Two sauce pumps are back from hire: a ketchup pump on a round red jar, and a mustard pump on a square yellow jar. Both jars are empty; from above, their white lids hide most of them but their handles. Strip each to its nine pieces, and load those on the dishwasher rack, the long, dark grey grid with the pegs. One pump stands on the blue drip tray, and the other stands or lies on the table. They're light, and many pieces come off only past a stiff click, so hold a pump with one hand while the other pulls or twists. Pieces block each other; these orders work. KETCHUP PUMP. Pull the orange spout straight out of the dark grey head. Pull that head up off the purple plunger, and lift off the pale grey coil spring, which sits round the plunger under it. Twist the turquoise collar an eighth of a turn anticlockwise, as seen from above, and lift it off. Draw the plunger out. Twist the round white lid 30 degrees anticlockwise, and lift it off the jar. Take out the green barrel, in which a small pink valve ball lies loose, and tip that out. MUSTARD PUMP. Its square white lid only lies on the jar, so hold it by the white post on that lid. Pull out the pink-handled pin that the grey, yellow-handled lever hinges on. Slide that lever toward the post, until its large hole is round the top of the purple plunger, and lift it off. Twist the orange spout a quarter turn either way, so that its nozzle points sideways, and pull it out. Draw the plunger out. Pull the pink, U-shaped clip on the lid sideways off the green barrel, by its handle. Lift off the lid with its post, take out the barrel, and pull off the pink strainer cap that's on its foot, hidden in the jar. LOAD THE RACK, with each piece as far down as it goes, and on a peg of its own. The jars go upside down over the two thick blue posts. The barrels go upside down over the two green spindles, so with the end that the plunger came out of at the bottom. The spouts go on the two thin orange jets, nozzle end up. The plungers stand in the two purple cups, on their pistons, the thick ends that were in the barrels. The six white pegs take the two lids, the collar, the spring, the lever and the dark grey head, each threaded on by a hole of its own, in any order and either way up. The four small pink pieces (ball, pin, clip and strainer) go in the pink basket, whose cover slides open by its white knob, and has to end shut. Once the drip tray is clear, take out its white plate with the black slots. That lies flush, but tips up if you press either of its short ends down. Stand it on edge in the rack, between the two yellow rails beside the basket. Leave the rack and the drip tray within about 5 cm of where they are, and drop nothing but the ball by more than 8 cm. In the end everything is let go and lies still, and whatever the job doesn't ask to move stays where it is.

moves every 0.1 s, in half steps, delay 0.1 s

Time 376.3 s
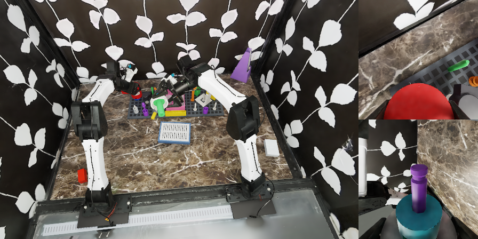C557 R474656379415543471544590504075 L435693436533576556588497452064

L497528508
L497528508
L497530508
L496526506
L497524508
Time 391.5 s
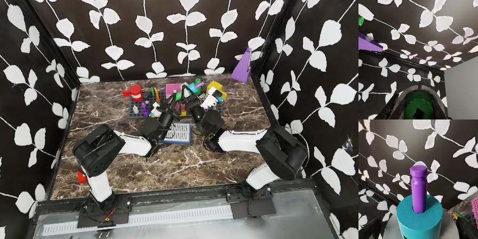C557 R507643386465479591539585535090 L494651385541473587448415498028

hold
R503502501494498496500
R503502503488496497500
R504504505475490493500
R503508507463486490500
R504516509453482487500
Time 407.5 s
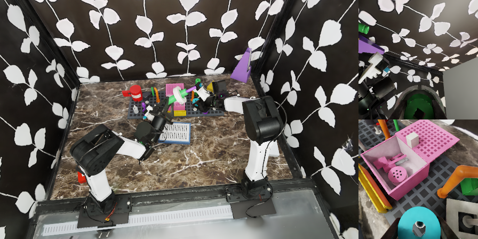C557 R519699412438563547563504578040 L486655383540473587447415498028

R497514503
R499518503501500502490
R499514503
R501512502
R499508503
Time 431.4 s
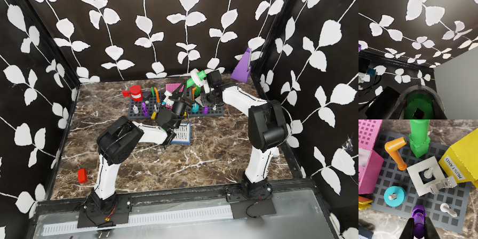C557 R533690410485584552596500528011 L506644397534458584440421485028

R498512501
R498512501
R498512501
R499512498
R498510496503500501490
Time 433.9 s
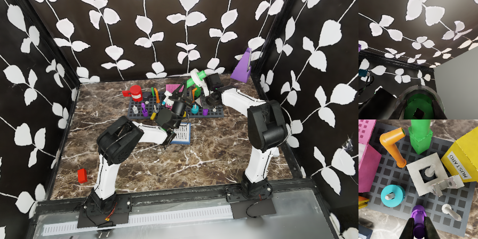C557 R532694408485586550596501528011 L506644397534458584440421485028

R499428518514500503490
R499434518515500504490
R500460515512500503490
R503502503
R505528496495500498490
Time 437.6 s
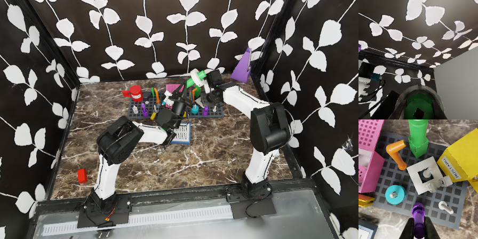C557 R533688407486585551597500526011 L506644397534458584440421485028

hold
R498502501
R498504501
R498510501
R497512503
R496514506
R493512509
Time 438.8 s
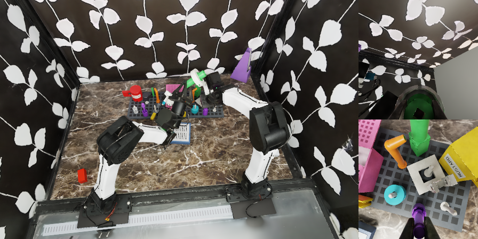C557 R532691407486585551597500526011 L506644397534458584440421485028

R499516503505500502490
R499512498512500503490
R498506496518500505490
R500500496520500507490
R499490494520500507490
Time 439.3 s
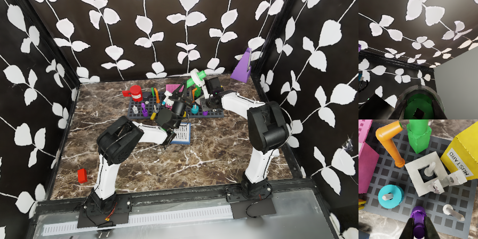C557 R533696407486583553597500526011 L506644397534458584440421485028

R499490494520500507490
R498490496515500504490
R499492498513500505490
R498494496513500505490
R499492498512500503490
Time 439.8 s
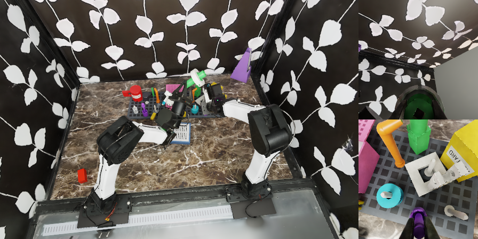C557 R533698405483577561597500526011 L506644397534458584440421485028

R499490498508500503490
R498492501
R498492501
R498492501
R498492501
R498492501
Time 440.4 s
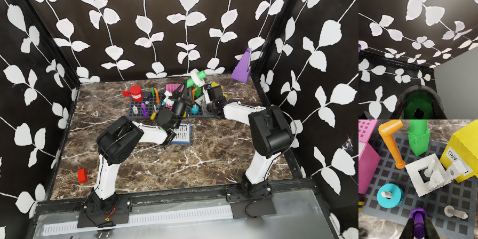C557 R533698405483575563597500526011 L506644397534458584440421485028

R498492501
R498492501
R498492501
R498492501
R498492501
R498492501
R500494500
hold
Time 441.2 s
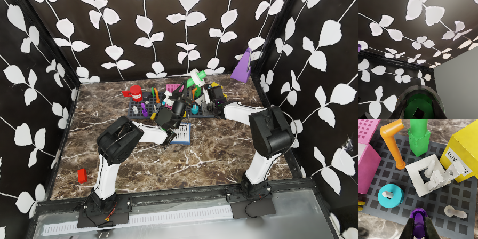C557 R533698405483575564597501526011 L506644397534458584440421485028

hold
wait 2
R501500502502500499514
R501500502502500499512
R501500502502498499510
R499498503
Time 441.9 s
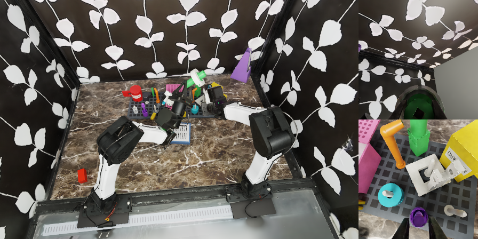C557 R533698405483575564597501526023 L506644397534458584440421485028

R498496505
R500496504
R502486499
R503476492
R507454480
R511442465
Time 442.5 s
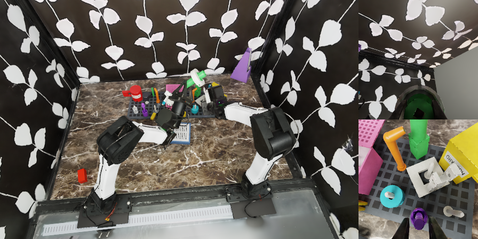C557 R533695405482573566597501526023 L506644397534458584440421485028

R515434454493498505500
R518432451491498510500
R521432452488496523540
R527428456488496533540
R526422458489494544540
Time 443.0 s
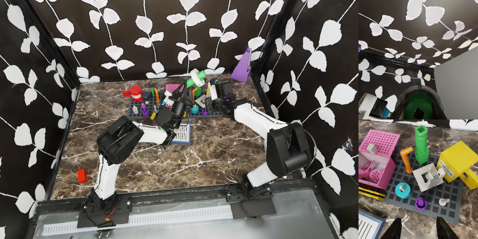C557 R536679398475570567596508528052 L506644397534458584440421485028

R517416458490492548528
R500414461490490552519
R489410464491488554505
R478408470489488555500
R475408472489488555500
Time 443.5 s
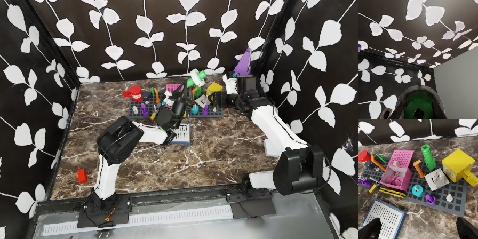C557 R541662392455560566589534530090 L506644397534458584440421485028

R471404473491488556500
R471404473491488556500
R472400475491488556500
R472396480491488556500
R456404495495490550500
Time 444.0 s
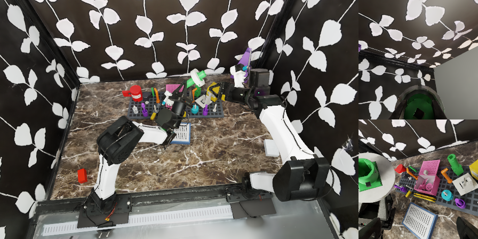C557 R537646387435544562572561532090 L506644397534458584440421485028

R440414508497492543500
R447436514500496530500
R460456517500496520500
R476474521498500512500
R482482523499502507500
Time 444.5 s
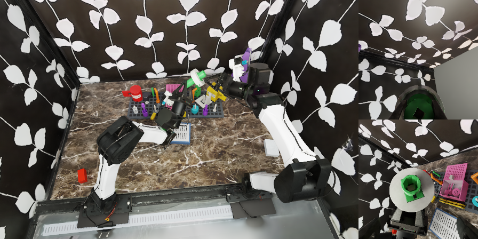C557 R529635387425531559557575534090 L506644397534458584440421485028

R479484522
R483486522
R492486523
R498488520
R499488518
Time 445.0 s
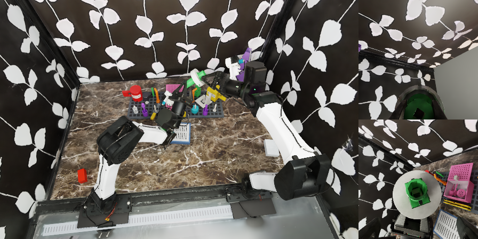C557 R526634388424530558555576533090 L506644397534458584440421485028

R499488518
R498488516
R499492513
R499496507
hold
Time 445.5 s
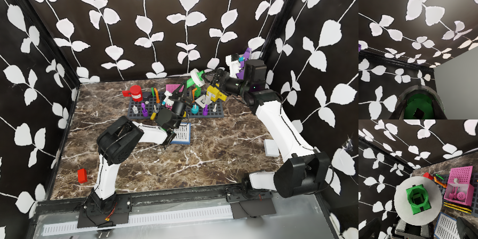C557 R526633390425529559555576533090 L506644397534458584440421485028

hold
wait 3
R492504506
R483506512
R471510519
R468508522
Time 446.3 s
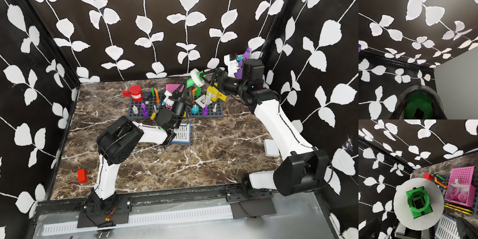C557 R524633391424529559555577533090 L506644397534458584440421485028

R473506523
R479502522502504499500
R486500519
R487500516
R488502514
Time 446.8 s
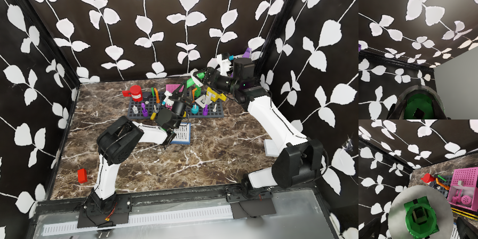C557 R518635394424530558555576533090 L506644397534458584440421485028

R488504514
R491502510
R495502509
R495500509
R496498506
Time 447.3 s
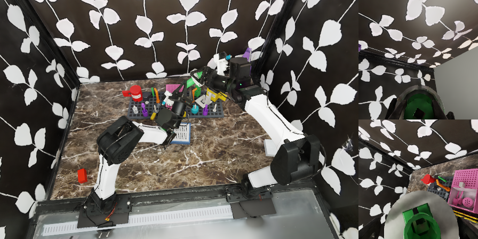C557 R516636396425530559556576533090 L506644397534458584440421485028

R498500505
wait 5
R503502501
hold
hold
R504502500
R504502500500500500460
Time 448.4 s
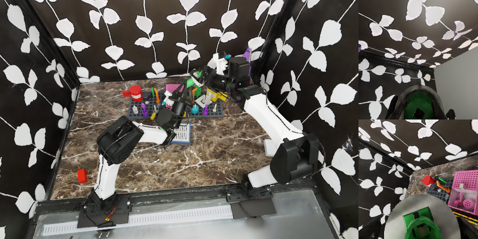C557 R516636397425529559556576533090 L506644397534458584440421485028

R502502499500500500460
R499502498500498500460
R499500498500498500460
R499500498500498500460
hold
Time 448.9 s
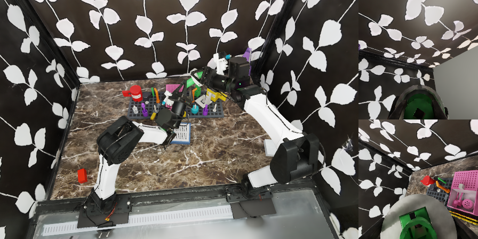C557 R516636397425529559556576533075 L506643396533458584440422484028

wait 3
R501500497
R506498498
R509496496
R514494496
R511496495
R513494494498498496490
R514492492497496493490
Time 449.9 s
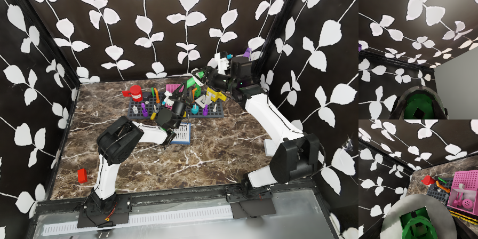C557 R517636397424529558555577533075 L506644397534458584441421485028

R514492492493492488490
R510494493489486481490
R507496495488482477490
R508500494487478475490
R502508490487482480490
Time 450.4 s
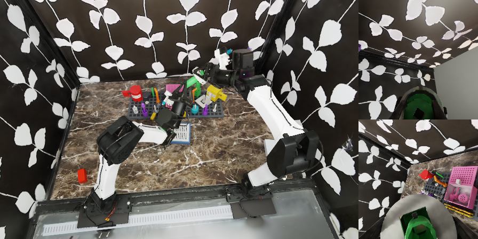C557 R518634398423536553558575533075 L506644397534458584440421485028

R496516486487484484490
R493516488489490490490
R490514491492494492490
R491510495493496494490
R493506499494498496490
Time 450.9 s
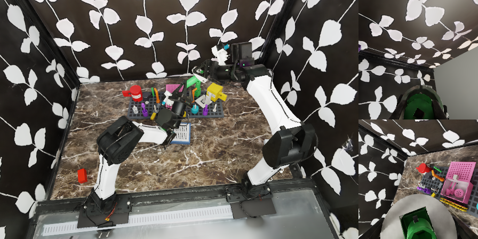C557 R518634398423545545561571534075 L506644397533458584440421485028

R498500501
R503494501
R506490499
R511488500
R513484499
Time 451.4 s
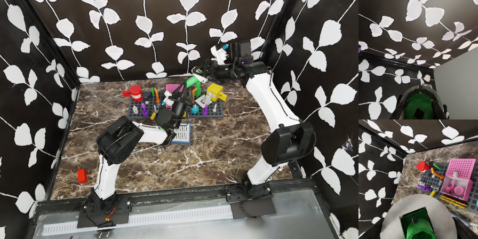C557 R518634398423547543562571533075 L505644397533458585440421484028

R513486501
R513486501
R513488499503500501490
R514490496
R515492496
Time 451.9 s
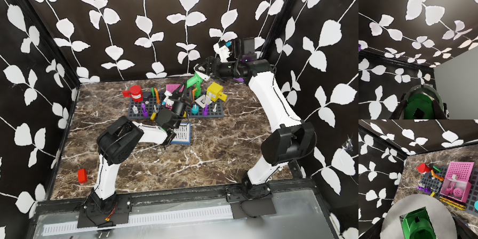C557 R520631399423546544562571534075 L506644396534458584440421485028

R513492494
R512490493500500500490
R514490492501502502490
R518490490
R519486489501504502490
